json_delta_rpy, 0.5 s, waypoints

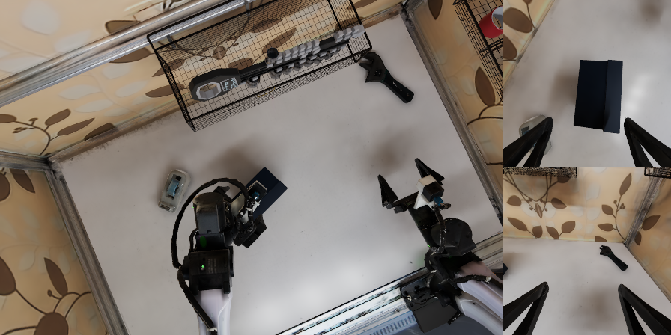R 339 -291 141, 98 0 -20, 0 -100 1, 93. L 422 96 166, 25 -44 -86, -90 -44 -4, 93. Camera 451 61 976, 5 -3 -100, -40 -91 0

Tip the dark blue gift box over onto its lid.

{"right": {"position": {"x": 0.0, "y": 0.0, "z": 0.1}}, "left": {"position": {"x": -6.2, "y": -11.3, "z": 0.6}, "rotation": {"roll": -0.5, "pitch": 2.1, "yaw": -4.1}}}
